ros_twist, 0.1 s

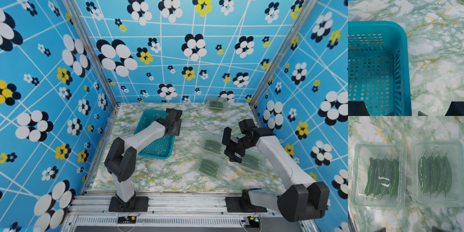R 218 -254 135, 15 39 -91, 94 -35 0, 73. L 372 69 115, 59 -17 -79, -23 -97 3, 37. Camera -123 60 875, 64 1 -77, 0 -100 -1

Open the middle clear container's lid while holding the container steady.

right_twist: {linear: {x: 0.000, y: 0.000, z: 0.000}, angular: {x: 0.00, y: 0.00, z: 0.00}}
right_gripper: {position: 0.074}
left_twist: {linear: {x: 0.004, y: -0.001, z: 0.104}, angular: {x: 0.00, y: -0.02, z: 0.02}}
left_gripper: {position: 0.037}
